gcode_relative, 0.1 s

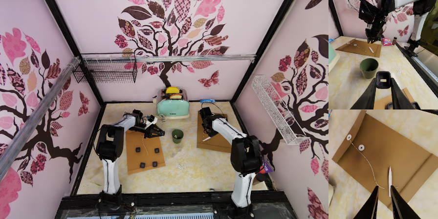R 446 -238 87, 34 -31 -89, -85 -50 -15, 28. L 366 104 154, -10 -97 -20, -98 6 19, 30. Camera -85 39 907, 65 5 -76, 8 -100 0

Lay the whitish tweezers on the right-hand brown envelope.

T2 G91 G1 X4.6 Y11.4 Z-7.5 A0.6 B-0.9 C1.5 S19.2
